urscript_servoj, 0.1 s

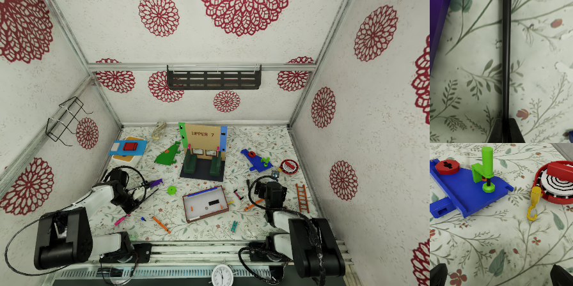R joints 1 70 6 28 13 9, 287 -337 46, 82 -21 -54, -25 -97 0, 93. L joints 9 75 32 -42 7 50, 196 317 18, 12 -10 -99, -67 -74 -1, 5. Camera -130 -64 879, 64 0 -77, -1 -100 0
servoj([0.0203, 1.2271, 0.1005, 0.4964, 0.2326, 0.1526]) # right
rq_move(0) # right
servoj([0.1575, 1.3120, 0.5581, -0.7291, 0.1226, 0.8711]) # left
rq_move(241) # left

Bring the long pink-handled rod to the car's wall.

servoj([0.1573, 1.3103, 0.5694, -0.7435, 0.1231, 0.8715]) # left
rq_move(255) # left
